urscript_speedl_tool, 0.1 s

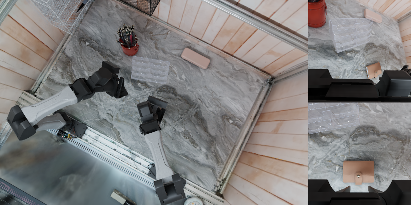R -8 1111 61, 15 91 39, 93 -1 -36, 46. L -152 1040 187, 65 73 21, 71 -49 -50, 43. Camera 1182, 0 99 13, 100 0 0

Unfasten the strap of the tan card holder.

speedl(in_tool([0.017, -0.045, 0.132, 0.09, -0.29, -0.01]), a=5) # right
rq_move(97) # right
speedl(in_tool([0.000, 0.000, 0.000, 0.00, 0.00, 0.00]), a=5) # left
rq_move(105) # left
